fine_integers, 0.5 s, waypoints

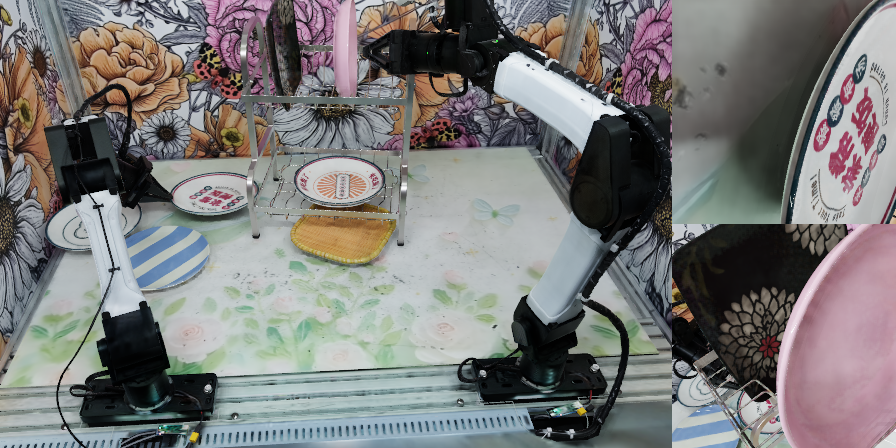R 372 -72 415, 66 73 -20, 68 -68 -27, 24. L 501 363 53, 26 -67 -70, 27 -64 72, 4. Camera -556 42 763, 79 -4 -61, -6 -100 -1
37212,-7243,41456,-19378,-5555,-14010,2362,50112,36271,5323,23013,4546,1735,449

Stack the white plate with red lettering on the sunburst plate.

37248,-7174,41473,-19335,-5584,-13969,2378,50325,35817,6434,22695,4414,1944,0
